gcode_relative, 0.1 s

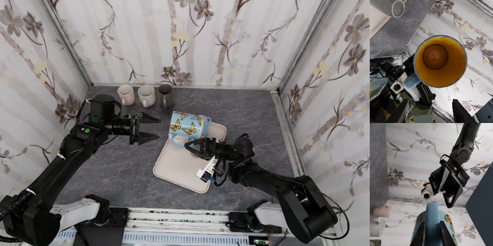R 205 -33 265, 9 99 11, -25 -9 96, 18. L 241 81 320, 15 -95 -28, 59 -14 80, 54. Camera -142 -36 921, 56 2 -83, 4 -100 0

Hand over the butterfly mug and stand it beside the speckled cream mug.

T1 G91 G1 X0.0 Y0.0 Z0.0 A0.0 B0.0 C0.0 S0.0
T2 G91 G1 X0.0 Y0.0 Z0.0 A0.0 B0.0 C0.0 S54.4
